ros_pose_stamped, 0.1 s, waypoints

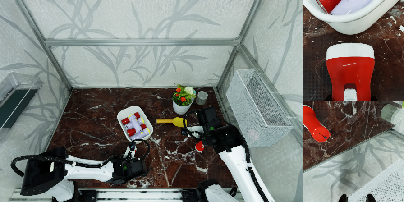R 227 -321 263, 57 -33 -76, 80 2 59, 20. L 180 58 49, 68 -1 -73, -20 -96 -17, 38. Camera -119 -62 880, 64 0 -77, 0 -100 -1
right_pose: {position: {x: 0.2272, y: -0.3210, z: 0.2635}, orientation: {x: 0.691, y: 0.632, z: 0.105, w: 0.334}}
right_gripper: {position: 0.0197}
left_pose: {position: {x: 0.1801, y: 0.0582, z: 0.0491}, orientation: {x: -0.922, y: 0.126, z: -0.364, w: 0.043}}
left_gripper: {position: 0.0375}

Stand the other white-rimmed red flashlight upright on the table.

right_pose: {position: {x: 0.2268, y: -0.3211, z: 0.2630}, orientation: {x: 0.692, y: 0.632, z: 0.106, w: 0.333}}
right_gripper: {position: 0.0195}
left_pose: {position: {x: 0.1701, y: 0.0582, z: 0.1091}, orientation: {x: -0.920, y: 0.108, z: -0.375, w: 0.040}}
left_gripper: {position: 0.0000}
